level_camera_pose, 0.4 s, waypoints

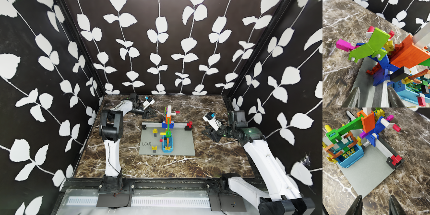R 255 647 367, -55 70 45, 66 3 75, 33. L -38 749 549, 92 38 -2, 16 -44 -88, 37. Camera 883, 1 77 63, 100 -1 0
R564662342445570545566503575033 L491687387592538498516456412037

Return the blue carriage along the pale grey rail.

R565662343448568551571502570034 L491683379591541498501493400038
